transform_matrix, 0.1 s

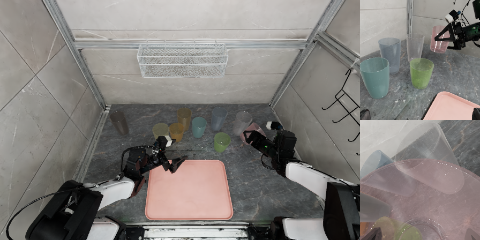R 400 -288 139, 85 26 -46, -8 -80 -60, 76. L 296 68 192, 49 -87 -9, -86 -50 8, 92. Camera -46 64 800, 64 0 -77, 0 -100 0
right matrix: 0.519 -0.085 0.851 0.400 -0.549 -0.796 0.255 -0.288 0.656 -0.599 -0.459 0.139; gripper: 0.076
left matrix: 0.109 -0.863 0.493 0.296 -0.036 -0.499 -0.866 0.068 0.993 0.076 -0.085 0.192; gripper: 0.092

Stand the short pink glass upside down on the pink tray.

right matrix: 0.551 -0.037 0.833 0.378 -0.620 -0.687 0.380 -0.246 0.559 -0.726 -0.401 0.161; gripper: 0.035
left matrix: 0.012 -0.905 0.425 0.285 -0.005 -0.425 -0.905 0.067 1.000 0.009 -0.010 0.207
